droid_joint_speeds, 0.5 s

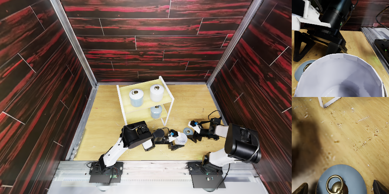R joints -22 87 25 -18 -49 -78, 236 -259 21, 38 66 -65, 87 -50 -1, 85. L joints -64 130 46 76 24 3, 161 -176 57, 4 -99 -13, -100 -4 2, 74. Camera -114 59 876, 62 0 -78, 0 -100 0

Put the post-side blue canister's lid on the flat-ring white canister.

[0.00, 0.00, 0.00, 0.00, 0.00, 0.00, 0.00, 0.00, 0.01, 0.00, 0.01, 0.00, 0.00, 0.33]
